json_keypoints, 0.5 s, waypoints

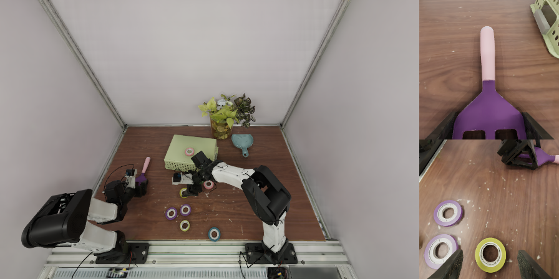R 253 74 68, -16 72 -68, 98 20 -1, 62. L 317 330 14, 85 -7 -53, -8 -100 0, 73. Camera -53 -65 796, 65 1 -76, 0 -100 -1
{"right": {"points": [271.3, -11.9, 149.0, 212.2, 65.7, 67.9, 292.9, 82.6, 67.1]}, "left": {"points": [215.3, 338.0, 77.0, 313.1, 283.7, 13.3, 320.6, 376.3, 13.7]}}

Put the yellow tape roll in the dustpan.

{"right": {"points": [272.9, -12.2, 102.4, 213.6, 65.5, 21.2, 294.9, 82.5, 20.6]}, "left": {"points": [215.3, 338.0, 77.0, 314.8, 304.2, 13.5, 318.9, 356.0, 13.7]}}
